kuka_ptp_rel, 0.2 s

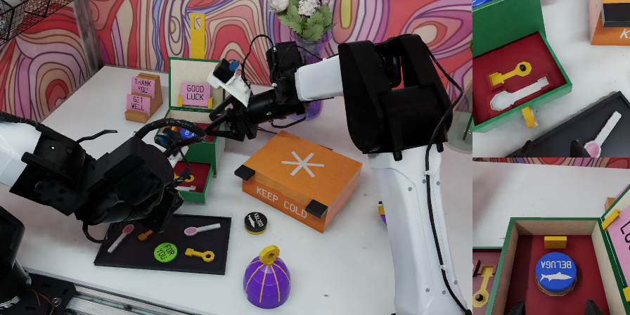R joints 31 130 96 -15 -55 -44, 391 88 103, -9 90 -43, 99 11 1, 44. L joints -69 66 25 -13 -39 -34, 195 104 75, 75 -17 -64, -29 -95 -9, 25. Camera -243 -130 566, 74 20 -64, 26 -97 0

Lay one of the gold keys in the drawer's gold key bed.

R: GRIP(44.5)
L: PTP_REL {A1 2.17, A2 -2.51, A3 0.08, A4 -1.62, A5 6.27, A6 7.70}
L: GRIP(26.3)
